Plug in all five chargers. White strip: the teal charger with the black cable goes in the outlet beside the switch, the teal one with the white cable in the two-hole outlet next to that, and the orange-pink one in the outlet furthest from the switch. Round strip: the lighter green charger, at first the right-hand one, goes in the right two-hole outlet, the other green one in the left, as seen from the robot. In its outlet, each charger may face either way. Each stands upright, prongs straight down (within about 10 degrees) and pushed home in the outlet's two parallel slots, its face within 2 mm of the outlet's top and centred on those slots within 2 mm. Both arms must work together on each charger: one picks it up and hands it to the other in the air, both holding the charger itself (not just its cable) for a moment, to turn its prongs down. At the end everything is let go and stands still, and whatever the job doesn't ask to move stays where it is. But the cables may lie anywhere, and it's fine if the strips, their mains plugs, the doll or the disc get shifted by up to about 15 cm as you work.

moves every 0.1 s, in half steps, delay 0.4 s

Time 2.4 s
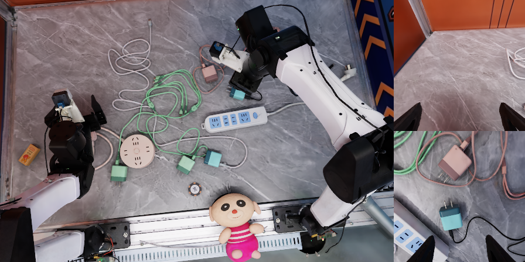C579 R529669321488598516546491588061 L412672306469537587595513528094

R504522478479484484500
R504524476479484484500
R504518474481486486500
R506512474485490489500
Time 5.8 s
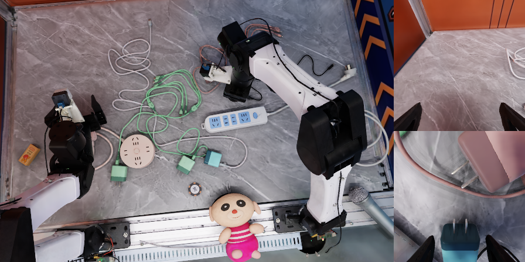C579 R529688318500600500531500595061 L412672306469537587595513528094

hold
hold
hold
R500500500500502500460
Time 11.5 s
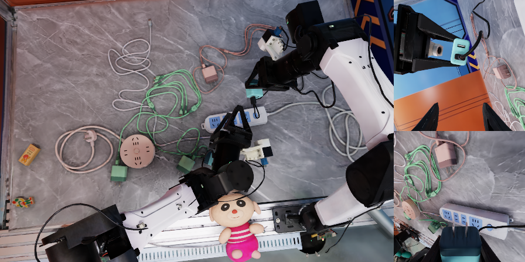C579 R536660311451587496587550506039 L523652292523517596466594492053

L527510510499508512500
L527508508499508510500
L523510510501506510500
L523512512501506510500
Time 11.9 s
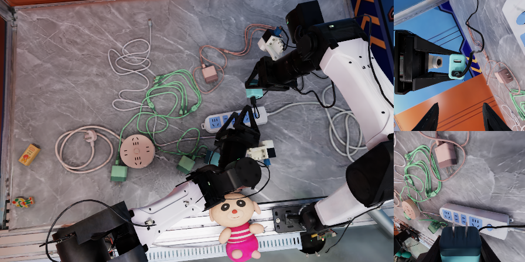C579 R536660311451587496587550506039 L527654292526519595456590494053

L519510512501504508500
L513506511
L507502509
L505500508
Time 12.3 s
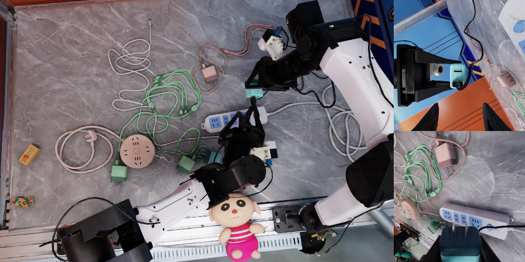C579 R536660311451587496587550506039 L531655293528521594451587495053

L505500508
L505500508
L503500508
L502502504
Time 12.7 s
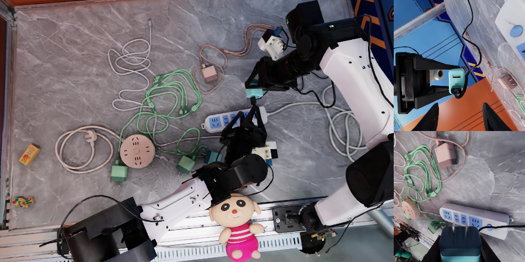C579 R536660311451587496587550506039 L532656293529521593448586497053

hold
hold
hold
hold
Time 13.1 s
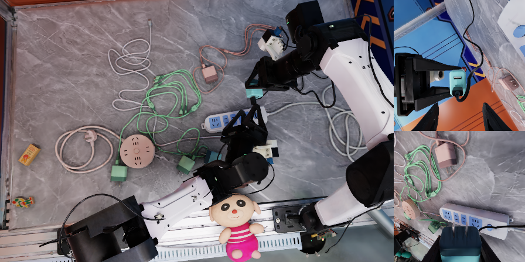C579 R536660311451587496587550506039 L532656294529521593449586497053

hold
L500496518
L501494538500498496500
L504496551
L506504547
L509508531
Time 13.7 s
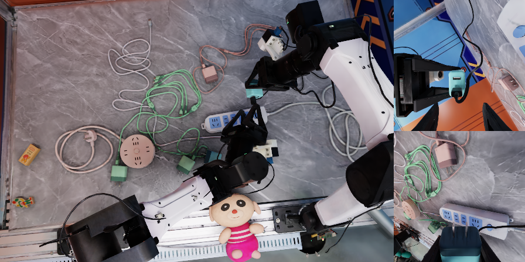C579 R536660311451587496587550506039 L533656295529521593449586497053

L512508521
L511506517
L508504519
L506504519
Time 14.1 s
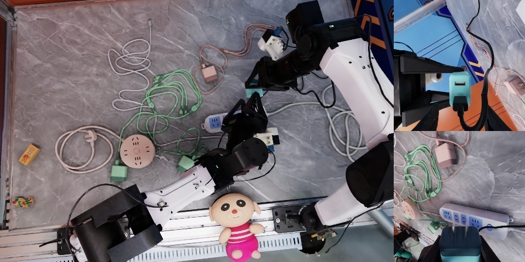C579 R536660311451587496587550506039 L533656302527520594450587496053

L504504518
L504502518
L502502518
R500502496 L499500514
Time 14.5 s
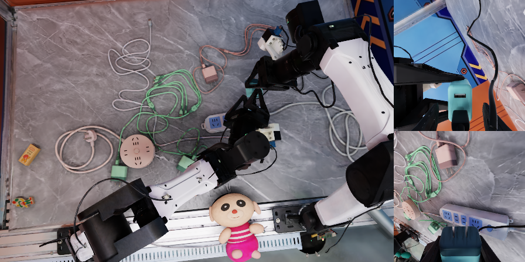C579 R536660311450587496587550507039 L535657306529521594450587496053

R500502496 L497498510
R500502496 L495496508
R500500496 L495496508
R500500496 L495496508
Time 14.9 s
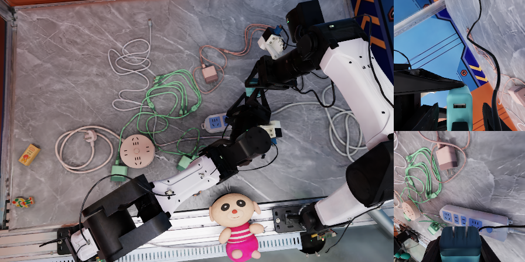C579 R536660312450587497587550507039 L536658308529521593450586496053

R500500496 L495496508
R500500496 L495496508
R500500496 L496496506
R500500496 L496496506
R498500496 L496496506
R498500496 L496496506
L496496506
L496496504
L496496504
R500502496 L496496504
L496496504
L496496504
R502502496 L496498504
L496498504
L496498504
R500502496 L496498504
L496498504
R500502496 L496498504
R500502496 L496498504
R500502496 L496498502
R500502496 L496498502500498500460
R500502496 L496498502500498500460
L496502500500498502466
L498502498500498500476
L498502498500498500476
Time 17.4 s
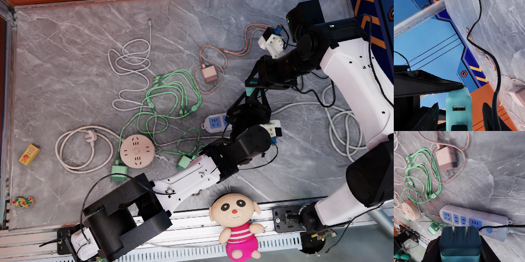C579 R536660311450587497587550506039 L536658308530521593450587497034

L498502498500498500476
hold
hold
hold
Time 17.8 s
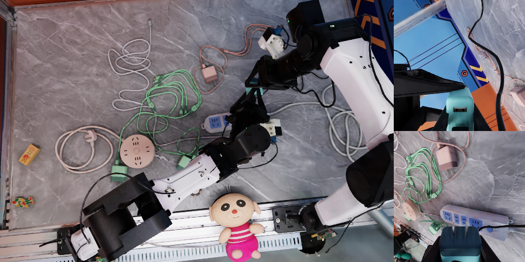C579 R536659312450587497586550506039 L536658308530521593450587497025

hold
R502502498500500500522
R502502498498500500522
R500502498498500500520
R498498504 L506502495
R500498504 L508502495
R500498504 L508502495
R520476506 L506502495
R538452507 L506502495
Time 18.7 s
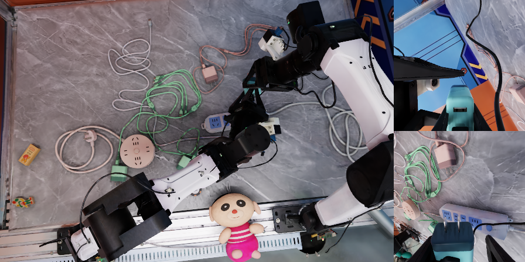C579 R536660311450587496587550506060 L535658309527520594450586496025

R547440508 L506502495
R559442515514500499500 L506506497488502497490
R565448518526498500500 L508510495477500492490
R562450521532496499500 L511510491471500491490
R568446530540496499500 L515504489467498487490
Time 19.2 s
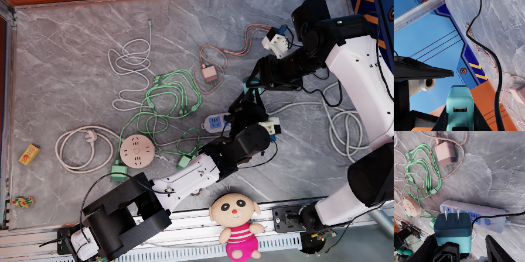C579 R540654310451587494587550505060 L534658309526520594450587495025

R572450532544496498500 L513504487463498485490
R569456536542496498500 L511502487463500485490
R573460536545496496500 L507504485461500485490
R577464539545496496500 L508506483461498487490
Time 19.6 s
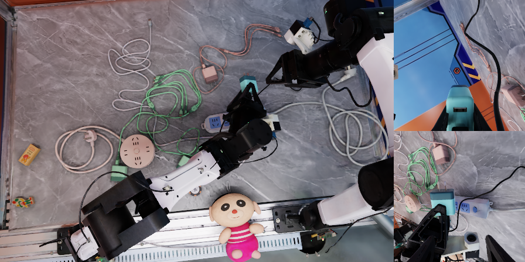C579 R550648309451587499587549507060 L533660311523527593453587486025

R573466538544496498500 L508502481463498487490
R549474538536496497500 L510502479457498482490
R519482536528494498500 L508512477451496482490
R501488534522494500500 L504518474445494481490
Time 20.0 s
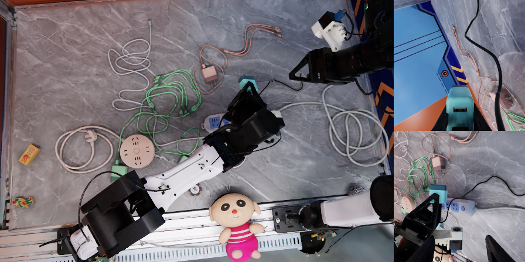C579 R563641310452587513587546514060 L533662312520542588462587468025

R497488534520496502500 L504526472441494481490
R497488534520498502500 L503542464437494485490
R495488534518498502500 L502556458435496486490
R497490532518500502500 L500558454435496488490
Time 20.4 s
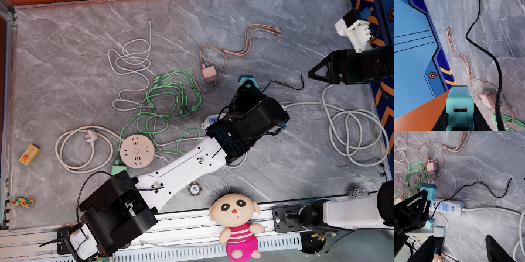C579 R570639310453586518588544517060 L533660313521552583472584454025

R498492526514500501500 L500552450435496486490
R498494520510500501500 L502544450435494484490
R499496512506500501500 L504538448435494482490
R499498506 L505534446435494482490
